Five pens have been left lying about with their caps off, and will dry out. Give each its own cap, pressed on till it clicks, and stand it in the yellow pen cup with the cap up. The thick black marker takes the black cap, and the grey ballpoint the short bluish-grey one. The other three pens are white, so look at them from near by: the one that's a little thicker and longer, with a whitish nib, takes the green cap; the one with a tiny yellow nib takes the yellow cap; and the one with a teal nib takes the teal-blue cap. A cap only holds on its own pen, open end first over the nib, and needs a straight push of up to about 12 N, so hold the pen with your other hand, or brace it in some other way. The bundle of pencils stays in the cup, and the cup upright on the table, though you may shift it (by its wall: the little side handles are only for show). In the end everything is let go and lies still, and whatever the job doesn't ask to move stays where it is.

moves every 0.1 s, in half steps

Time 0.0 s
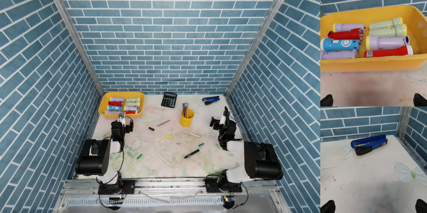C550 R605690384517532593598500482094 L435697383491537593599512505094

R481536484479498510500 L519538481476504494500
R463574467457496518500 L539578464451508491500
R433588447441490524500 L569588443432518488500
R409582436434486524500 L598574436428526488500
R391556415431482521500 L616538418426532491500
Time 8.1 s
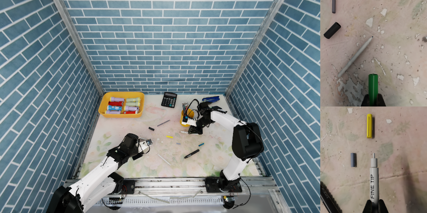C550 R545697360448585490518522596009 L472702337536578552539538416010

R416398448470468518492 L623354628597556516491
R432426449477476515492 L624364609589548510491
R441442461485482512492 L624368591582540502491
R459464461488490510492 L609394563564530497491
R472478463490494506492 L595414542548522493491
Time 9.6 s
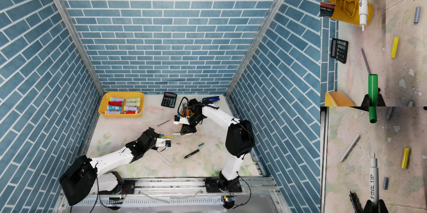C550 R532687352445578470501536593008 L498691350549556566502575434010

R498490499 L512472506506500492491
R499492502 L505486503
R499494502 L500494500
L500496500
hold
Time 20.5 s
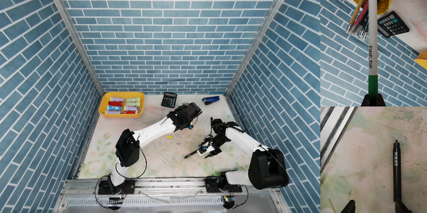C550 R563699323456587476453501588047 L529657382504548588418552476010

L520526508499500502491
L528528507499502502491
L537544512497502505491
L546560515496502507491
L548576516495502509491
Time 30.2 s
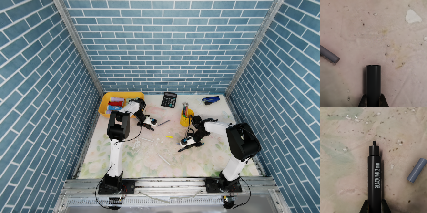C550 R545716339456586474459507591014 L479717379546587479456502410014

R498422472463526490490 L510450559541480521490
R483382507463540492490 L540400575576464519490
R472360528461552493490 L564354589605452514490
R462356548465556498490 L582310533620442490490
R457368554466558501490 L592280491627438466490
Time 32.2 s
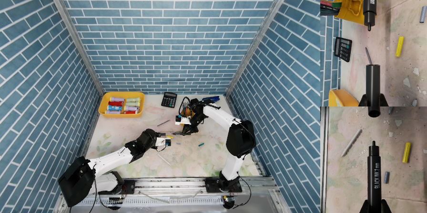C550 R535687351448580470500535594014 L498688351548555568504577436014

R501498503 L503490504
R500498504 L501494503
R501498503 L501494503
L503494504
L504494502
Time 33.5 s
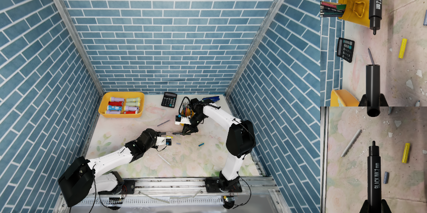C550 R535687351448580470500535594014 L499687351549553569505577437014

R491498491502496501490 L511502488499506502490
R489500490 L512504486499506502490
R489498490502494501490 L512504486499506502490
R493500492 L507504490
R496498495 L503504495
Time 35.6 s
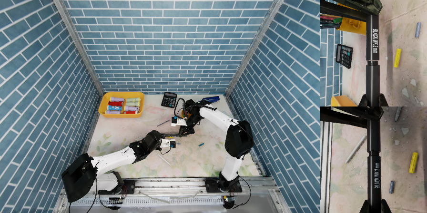C550 R528686348449579468499537593014 L505686348550554568501577437015

R402444511514490552490 L613402455508546450490
R378424510516484569490 L642368438512562437490
R380424510516484569490 L642370438512562437490
R386426511515486566490 L637372440512560437490
R386426511515486566490 L637372440512560437490
R386424511515486566490 L637372440512560437490
R386426511515486566490 L637372440512560437490
R386426511515486566490 L637370440512560437490
R453466508508494529490 L560442475506526471490
R521506504500502491490 L484512510498490504490
R519504503502502492490 L486510509498492504490
R513504505503502495490 L490508506499494502490
R512502504 L493508505
R512502504 L493508505
R512504504 L493508505
R512504504 L493508505
R512502504 L493508505
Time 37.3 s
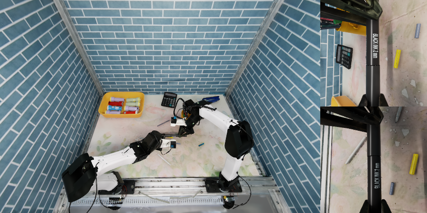C550 R528686348449580468498536593014 L505686348550554568501578437015

R510502503 L494508504
R508502502 L495508502
R506504501 L493508501
R504504500 L493508501
R504502500 L493506501
R504502500 L493506501
R504502500 L493506501
L493506501
L493506501
L493506501
L493506501
L493506501
L493506501
L493506501
L493506501
L493506501
L493506501
L493506501
R503502499498500499526 L493506501
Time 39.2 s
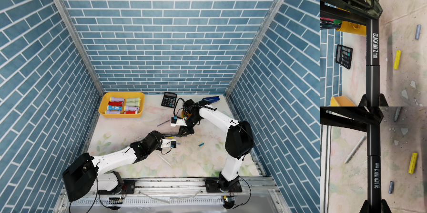C550 R529687348450581469499535594016 L505687348550554568502577437015

R503502499498500499526 L493506501
R501500498500500500520 L496504500
R487494498499498506500 L520486497499508493490
R483494498501498507500 L530476495502510487490
R484492501501498507500 L530476495502512487490
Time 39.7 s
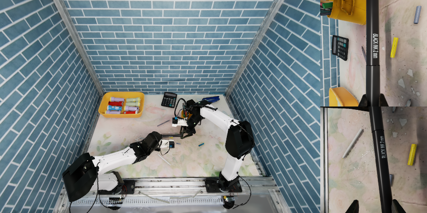C550 R531688348453583469502536593039 L501690349542558570501577436015

R502480492498490508500 L529476497502510487490
R521466481496484507500 L525478499503508490490
R547458504503488504500 L520480501502506492490
R568454530512494504500 L512482504503502495490
R583466583526520502500 L493494510508500515490
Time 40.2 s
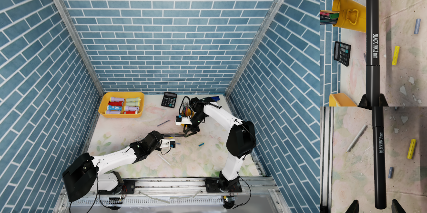C550 R538683350451582469499535594039 L504688348548555568502577436015

R589482620538540501500 L473510513513498536490
R592494650551560501500 L472500528521498560490
R590500674561574504500 L473490540528498577490
R590514670561582509500 L496454556537500595490
R589520669563586512500 L510428568544502608490
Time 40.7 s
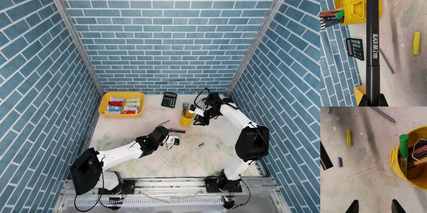C550 R556683371446584508533513594039 L505682355534556575481583447014

R585538636555580515500 L527406570546502620490
R583544610548572516500 L532398566548500630490
R562546563533552515500 L538398549543498630490
R544546529520534513500 L543402535539496626490
R522518523519520507500 L545426523531492610490
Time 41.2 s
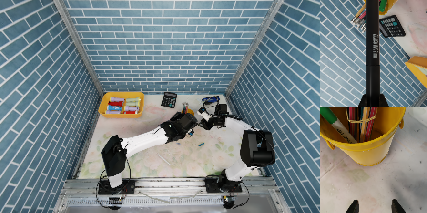C550 R571700379451577540568506573039 L526654370507539592430567476015

R510494528518510505500 L544446516526490594490
R505476534519506503500 L534486513515490575490
R504474531517504502500 L529512513509490561490
R505480525513504502500 L517532515502492539490
R504482522513502502500 L511542519499494524490
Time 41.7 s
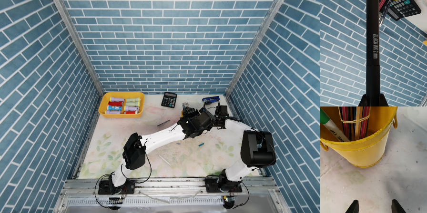C550 R571700381451575545570503571039 L538649374496531595415548481015

R503486520511502501500 L499536511497496519490
R502490514506500501500 L492524507499496515490
R499494506 L492514503500496513490
R498496504 L490512502500496513490
R499496502 L490512502500496513490
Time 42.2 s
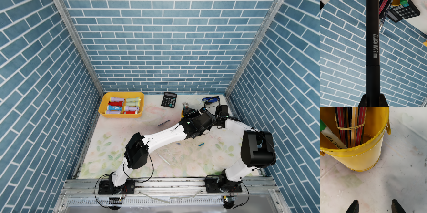C550 R571699383451573547570501571039 L539651374496531595414547481015

L490514502500496513490
L490514502500496513490
L490512502499496511490
L491508500500496509490
L494502499
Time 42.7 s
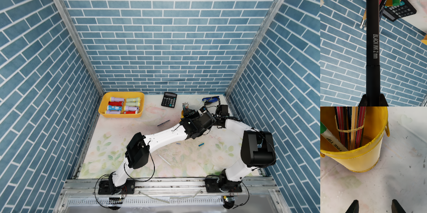C550 R571698383451573548570501571039 L539653374493531595412543479015

L496498500
hold
hold
hold
hold
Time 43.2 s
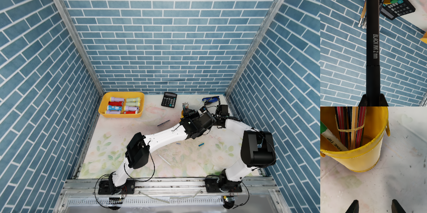C550 R571698383451573547570501571039 L538652374492530595412542479015

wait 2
L500502509
L500504518499498497490
L505510521
L510518521
L515532519497498501490
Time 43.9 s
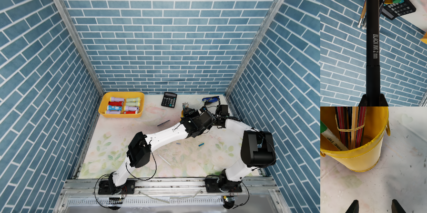C550 R571698383451573547570502571039 L538654377490530595412541478015

L520538517496500503490
L527556525495498504490
L529572531495498506490
L532588534494498508490
L528596532493498510490
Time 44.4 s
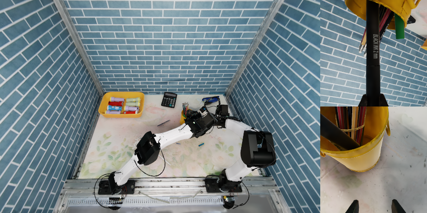C550 R571698383451573547570502571039 L545667382487532594410536475015

L526588529494498508490
L522578527495498504490
L518558518496500503490
L508532511
L504510506
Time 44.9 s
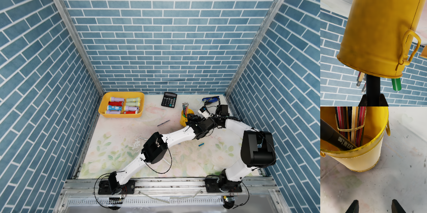C550 R571698383451573547570502571039 L548681385485534593408530474015

L504498505
L504496505
L504496505
L503500504
L501504503
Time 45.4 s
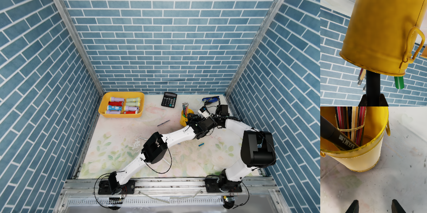C550 R571698383451573547570502571039 L549680385485534593409532474015

L501504503
L500504500
L500504500
L501504498
L498504499
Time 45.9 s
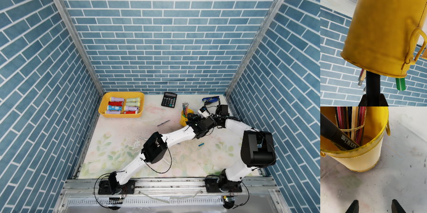C550 R571698383451573547570502571039 L549680386486534593409533474015

hold
hold
L498504499
L498504499
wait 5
L500498500500500500514
L500498500500500500514
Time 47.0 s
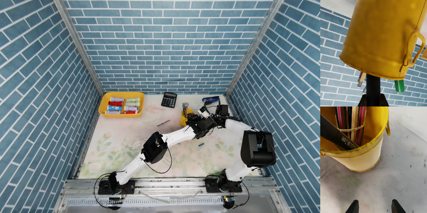C550 R571698383451573547570501571039 L549680386486535593409532474015

L500498500500500500512
hold
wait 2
L495494493504496497500
L491488486505492494500
L491488469505494491500
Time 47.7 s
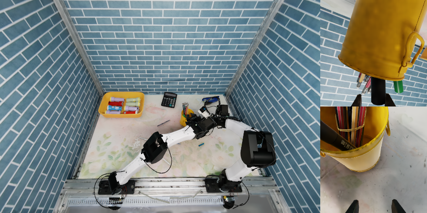C550 R571698383451573547570502571039 L548681385485534593409533473027

L493482452502496487500
L498494429484508483500
L512492412471518474500
R484498496506494501500 L492514410446522465500
R467494490512486499500 L473540417427522463500
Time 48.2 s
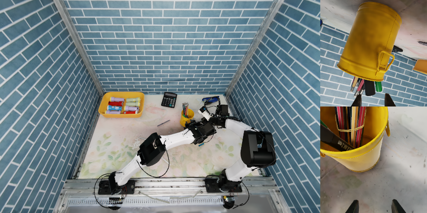C550 R571698383451573547570501571039 L547686375492547588410534474027

R437498465511474501500 L435576413404516464514
R412504439511466501500 L407600410388508465514
R387512418508458502500 L388598384376498461507
R380518409505456503500 L388584355370492456500
R373520424502456501500 L400552323368486450500
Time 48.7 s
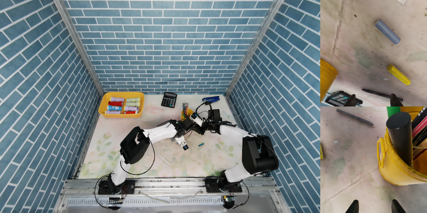C550 R553699371440571538552498585039 L522706358508593535417526450041

R369522440499458502500 L411522301368480446500
R368524455497464501500 L422494305379474447500
R368534464494468499500 L428476312388470452500
R391534467493472496500 L445474357416474462500
R414530470496476495500 L457476395440482472500
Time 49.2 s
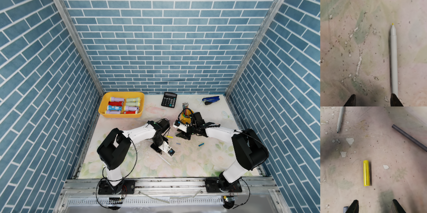C550 R526703361432571518526501596039 L503709330532593479433506426041

R455520482498488495500 L482480435464490482500
R482516491498496495500 L496480455477496488500
R497512501 L505480469484498492500
R501512503 L502482474486498493500
R500512500 L501484476488498494500
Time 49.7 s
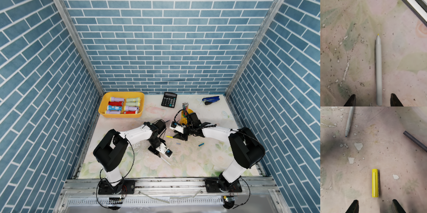C550 R522704359432572515522501597039 L502708326537589473435504424041

R500514500 L499484475488498496500
R500512500 L498488479490498497500
R498508499 L497492485492498498500
L498498490
L498500495
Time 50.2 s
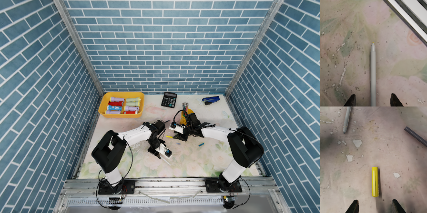C550 R522706359433573515523501597039 L502706323539586469436502423041

hold
hold
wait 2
R490514506504502502500
R482528513506502505500
R484538510503504504500
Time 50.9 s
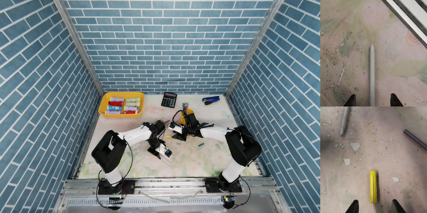C550 R521707360433572516523500597039 L501706323539586468436501423041

R492540503
R499532497 L513522509505498498500
R502526496 L528544516510496494500
R501524498501502498500 L526558511508496497500
R502524496 L521564502504498500500
